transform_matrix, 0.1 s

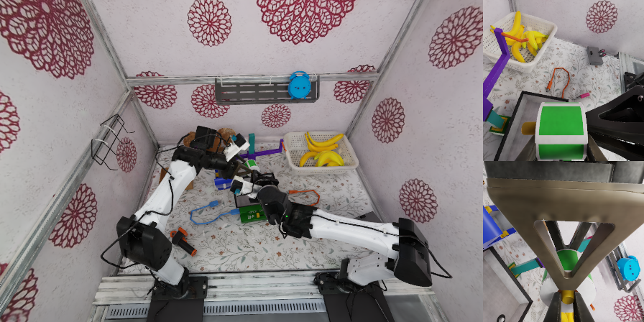R 298 16 306, 95 26 -17, 27 -42 87, 11. L 327 49 312, 14 -86 -50, -95 -25 17, 40. Camera -121 67 881, 64 -1 -77, -3 -100 -2
right matrix: -0.160 0.268 0.950 0.298 0.868 -0.419 0.265 0.016 0.469 0.868 -0.165 0.306; gripper: 0.011
left matrix: 0.270 -0.953 0.140 0.327 -0.452 -0.254 -0.855 0.049 0.850 0.167 -0.499 0.312; gripper: 0.040

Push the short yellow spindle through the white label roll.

right matrix: -0.161 0.268 0.950 0.296 0.869 -0.418 0.266 0.016 0.468 0.868 -0.166 0.305; gripper: 0.007
left matrix: 0.268 -0.953 0.141 0.327 -0.452 -0.254 -0.855 0.049 0.851 0.166 -0.499 0.312; gripper: 0.000
